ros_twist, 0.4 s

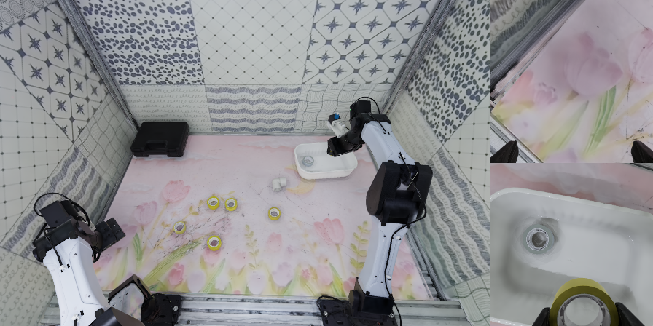R 526 -323 134, 41 13 -90, 35 -94 2, 45. L 146 443 132, 30 28 -91, 69 -73 0, 93. Camera -91 -11 805, 63 4 -77, 3 -100 -3

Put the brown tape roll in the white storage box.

right_twist: {linear: {x: 0.000, y: 0.000, z: -0.002}, angular: {x: 0.00, y: 0.00, z: 0.00}}
right_gripper: {position: 0.028}
left_twist: {linear: {x: 0.000, y: 0.000, z: 0.000}, angular: {x: 0.00, y: 0.00, z: 0.00}}
left_gripper: {position: 0.093}
